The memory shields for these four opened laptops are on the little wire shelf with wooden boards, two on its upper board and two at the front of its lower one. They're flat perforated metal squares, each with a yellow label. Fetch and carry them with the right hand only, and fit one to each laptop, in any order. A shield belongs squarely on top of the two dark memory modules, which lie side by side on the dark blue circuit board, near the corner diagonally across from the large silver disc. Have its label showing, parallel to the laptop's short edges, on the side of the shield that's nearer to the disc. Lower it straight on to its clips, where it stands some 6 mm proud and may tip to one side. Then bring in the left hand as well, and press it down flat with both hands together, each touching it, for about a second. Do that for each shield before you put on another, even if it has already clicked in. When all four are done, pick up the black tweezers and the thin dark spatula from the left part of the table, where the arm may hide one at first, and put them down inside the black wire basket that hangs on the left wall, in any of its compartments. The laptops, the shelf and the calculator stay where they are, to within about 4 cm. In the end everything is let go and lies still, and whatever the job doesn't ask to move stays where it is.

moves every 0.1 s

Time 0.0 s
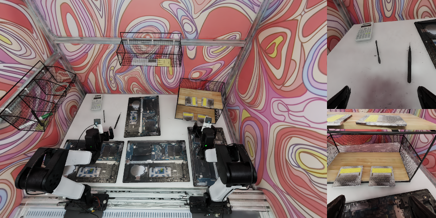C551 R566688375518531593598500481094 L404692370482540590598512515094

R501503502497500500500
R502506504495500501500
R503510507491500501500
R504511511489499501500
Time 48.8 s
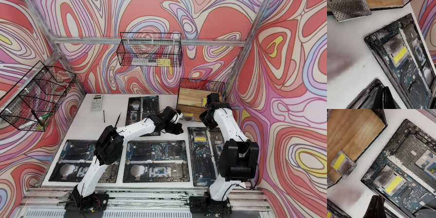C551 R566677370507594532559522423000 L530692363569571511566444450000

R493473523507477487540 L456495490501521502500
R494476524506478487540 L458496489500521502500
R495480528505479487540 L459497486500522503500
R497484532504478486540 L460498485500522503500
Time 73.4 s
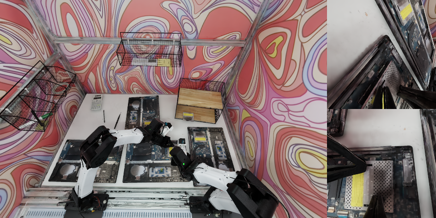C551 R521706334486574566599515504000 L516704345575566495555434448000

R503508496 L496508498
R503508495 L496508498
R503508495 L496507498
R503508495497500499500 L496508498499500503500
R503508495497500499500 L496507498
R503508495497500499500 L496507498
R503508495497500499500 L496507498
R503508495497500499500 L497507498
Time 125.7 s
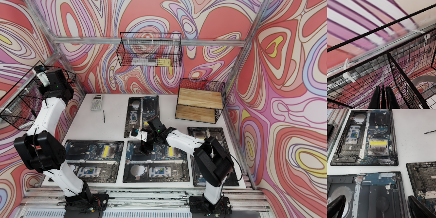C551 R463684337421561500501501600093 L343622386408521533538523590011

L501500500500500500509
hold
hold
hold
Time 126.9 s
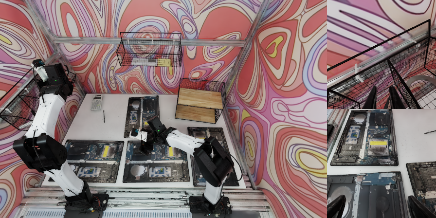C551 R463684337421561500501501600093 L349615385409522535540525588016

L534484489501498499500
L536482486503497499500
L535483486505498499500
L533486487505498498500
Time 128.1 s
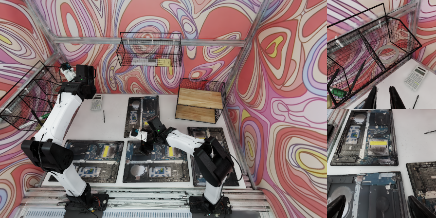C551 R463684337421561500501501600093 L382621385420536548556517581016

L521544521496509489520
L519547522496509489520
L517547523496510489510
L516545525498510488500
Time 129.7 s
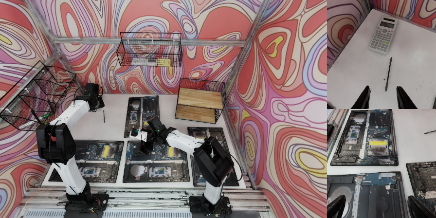C551 R463684337421561500501501600093 L391674400466577555588504548035

L500549523492513492500
L500546523492513492500
L500527521496510495500
L501521520498509496500
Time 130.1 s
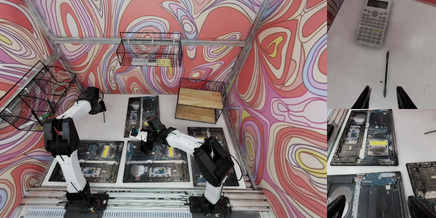C551 R463684337421561500501501600093 L391689403478584549592502539035

L501519518498508497500
L499521518498507497500
L497524516497506498500
L496522513497505498500
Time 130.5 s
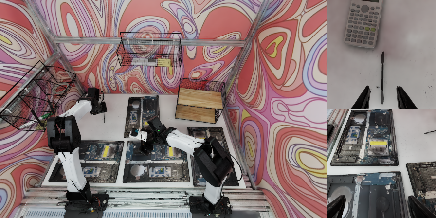C551 R463684337421561500501501600093 L392694406484587547594500533035

L496518513498504499500
L497514513499503499500
L497512511
L496512510
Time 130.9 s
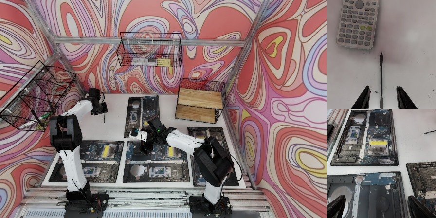C551 R463684337421561500501501600093 L392697407485587546595499531035

L495513510
L495514511
L494514512
L494510512
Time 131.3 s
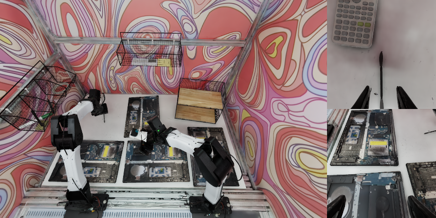C551 R463684337421561500501501600093 L392700407486588544595499531035

L495507512
L495504512
L495504512
L495504511
L495504511
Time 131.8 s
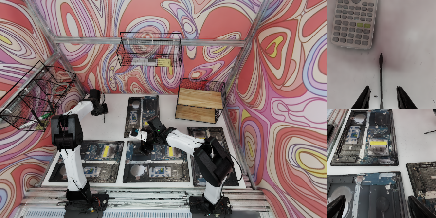C551 R463684337421561500501501600093 L392701408486588545595499531035

L496504509
L497502506
L499500504
L500498502
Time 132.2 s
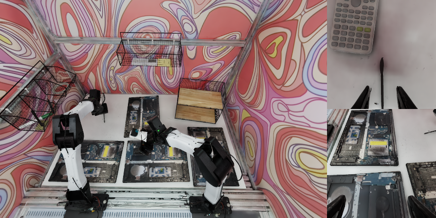C551 R463684337421561500501501600093 L391702410486588546595499531035

hold
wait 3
L499504500
L499507501
L498510503
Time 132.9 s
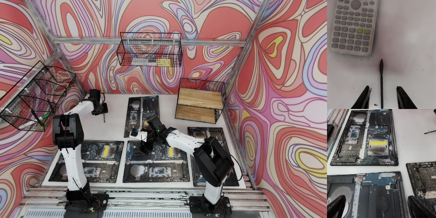C551 R463684337421561500501501600093 L391702411486587547595499531035

L497513504
L497514504
L497512505
L498507504
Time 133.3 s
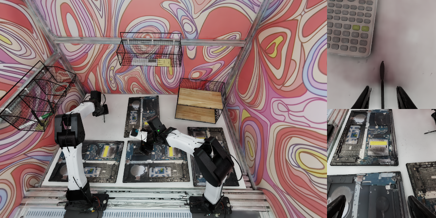C551 R463684337421561500501501600093 L390706411486588546595500531035

L498506504
L498506504
L498506503
L499508501
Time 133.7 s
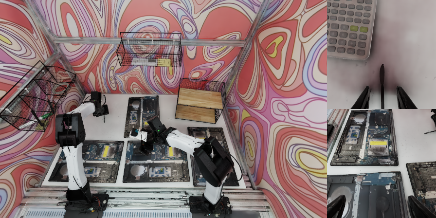C551 R463684337421561500501501600093 L390708412486588546595499531035

L499508500
L499508499
L500510497
L500511495
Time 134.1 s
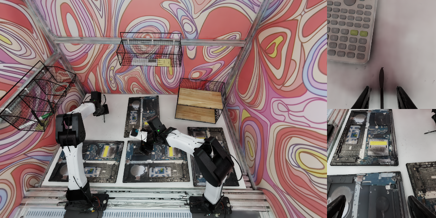C551 R463684337421561500501501600093 L390708414486586548595499531035

L500512494
L500512493
L501511493497500500500
L500511493497500500500
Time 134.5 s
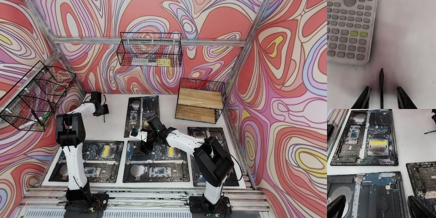C551 R463684337421561500501501600093 L390708414485586548595499531035

L500512493497500500500
L500510494
L500507496
L500507495
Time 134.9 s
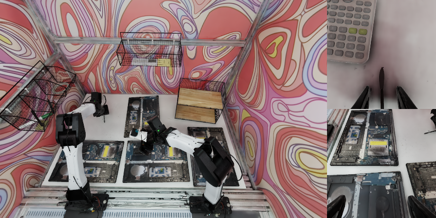C551 R463684337421561500501501600093 L390709413485586548595499530035

L501507495
L501507495
L501507495
L501507495
L501507495
L501507495
L501506495
L501506495
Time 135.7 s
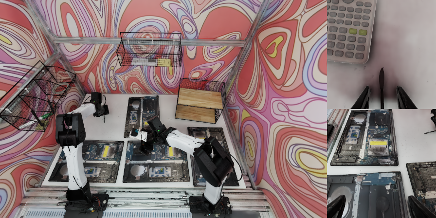C551 R463684337421561500501501600093 L390709414485586549595499530035

L501507495497500499465
L501506495497499499465
L503507495497500499487
L504506495497500499500
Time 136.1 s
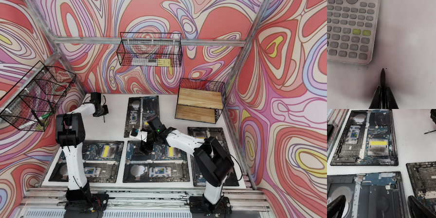C551 R463684337421561500501501600093 L389709413484586549595500531004

L504506495497500499500
L503506495497500499500
L502493497
L501479498499500499497
L501466500500500500497
L500454503502500500497
L500455506504500501497
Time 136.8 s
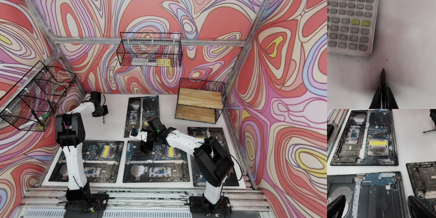C551 R463684337421561500501501600093 L389709410486589543595501531004

L498457510507500501497
L497459514510500502497
L496458517512500502497
L497458517512500502497
L497458517512500502497
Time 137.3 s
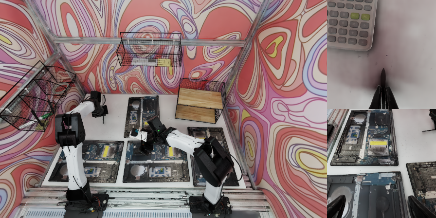C551 R463684337421561500501501600093 L390708409487591539595501530004

L497459517511500502497
L497462516511500502497
L504466510509498502497
L510477502507497502497
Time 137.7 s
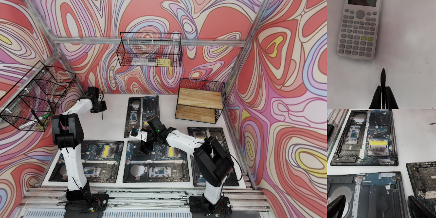C551 R463684337421561500501501600093 L389698412486587547595499530004

L516483497505495502497
L520488493504493502497
L523479485505488503497
L523468480507484504497
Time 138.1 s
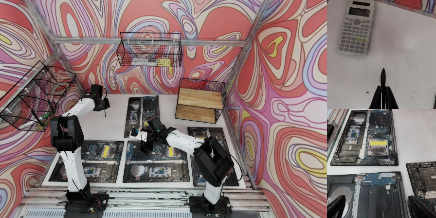C551 R463684337421561500501501600093 L398688411483583553594498534004

L516455475510480505497
L509448473511479506497
L496450468510477506497
L488455465507476507497
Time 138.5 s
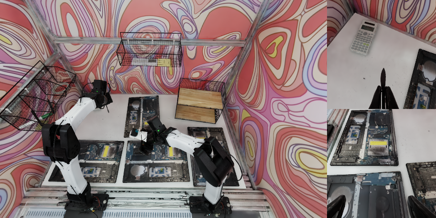C551 R463684337421561500501501600093 L406665404472572563588493547004

L479461463505476508497
L476462462504477508497
L471460464504478509497
L471454465505479510497
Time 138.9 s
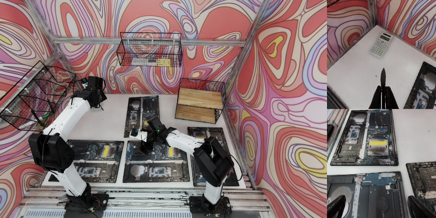C551 R463684337421561500501501600093 L399649394456565562578493562004

L467451467506479510497
L464451467506479510497
L461454468505480511497
L459457469503480511497
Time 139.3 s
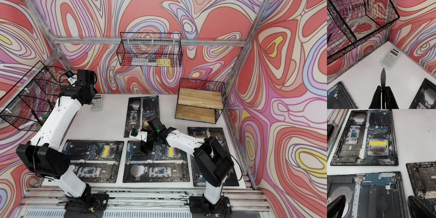C551 R463684337421561500501501600093 L393632387444556562569490572004

L453459470502480511497
L450459471502480511497
L448462473501481512497
L447463476501482512497
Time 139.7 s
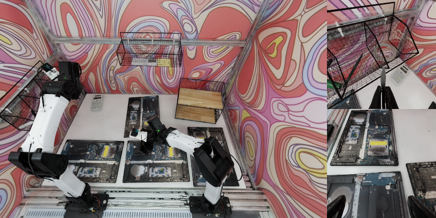C551 R463684337421561500501501600093 L379615380430545555556487582004

L444467482500483512497
L441470489499484512497
L447485501496487510497
L455502515494490508497
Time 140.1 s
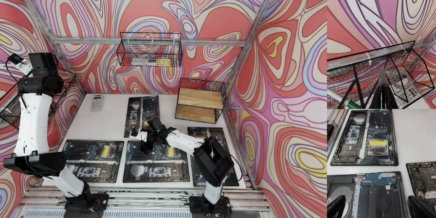C551 R463684337421561500501501600093 L361598372418533546543484589004

L463520528492494506497
L467528535492495504497
L471531536494497503497
L475531535496498502497
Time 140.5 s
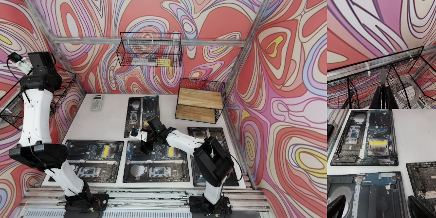C551 R463684337421561500501501600093 L351601378414531541539488591004

L482527528496499502497
L485530525496499501497
L487535523495500500497
L487538523494500500497
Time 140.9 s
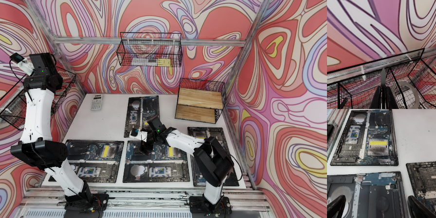C551 R463684337421561500501501600093 L349604382414530541539488591004

L488537519495500500497
L490531516496499500497
L491527513497499500497
L492519510
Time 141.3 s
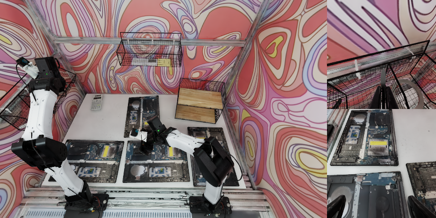C551 R463684337421561500501501600093 L348610384414531540539490591004

L491520509
L491521507
L492521506
L493517505
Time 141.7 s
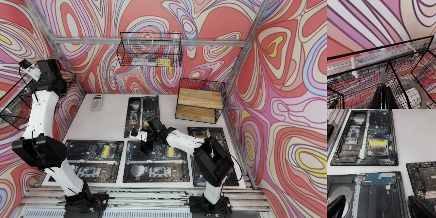C551 R463684337421561500501501600093 L347613385414532540539490592004

L494511504
L495507503
L495508503
L495510503
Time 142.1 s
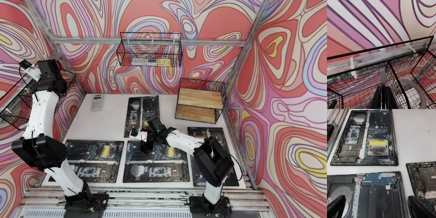C551 R463684337421561500501501600093 L347614385414531540539490592004

L495510503
L495509503
L497507502
L498506503
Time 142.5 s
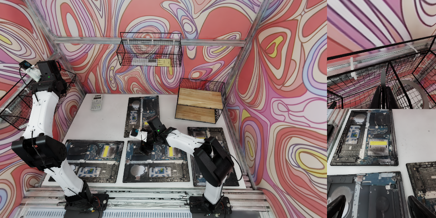C551 R463684337421561500501501600093 L346615385414531540539491592004

L499506503
L499505502
L499505502
L499505502
L499505502
L499504502
L499504502
L499504501
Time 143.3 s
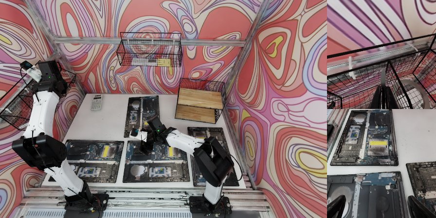C551 R463684337421561500501501600093 L346616386414531539539491592004

L500502500
hold
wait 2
L499503499
L498507499
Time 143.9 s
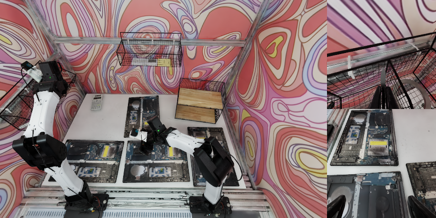C551 R463684337421561500501501600093 L345617386414532539538492592004

L497511498
L496511497
L496506496
L497499495504501501497
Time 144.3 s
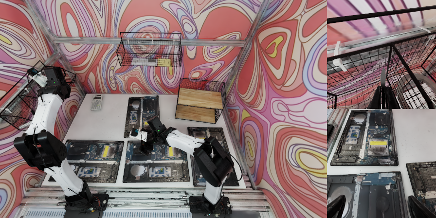C551 R463684337421561500501501600093 L344627387413535536537497593004

L499492495506501502497
L500488495507501502497
L501487495506502501497
L500490495504502501497
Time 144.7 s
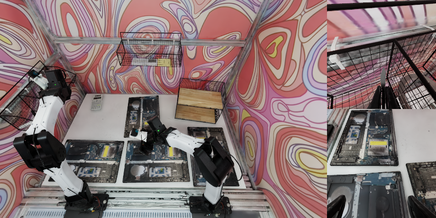C551 R463684337421561500501501600093 L343628387413533537537495593004

L500493495503502501497
L500495495503502500497
L500498496
L500500496
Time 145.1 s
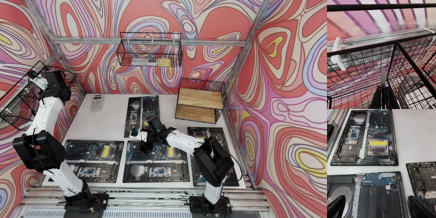C551 R463684337421561500501501600093 L342628387413531538537492593004

L501500496
L502500496
L502500496
L502500496
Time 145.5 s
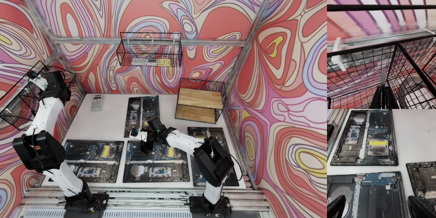C551 R463684337421561500501501600093 L342628387413530538537491592004

L502500496
L502500496
L502499496
L502499497
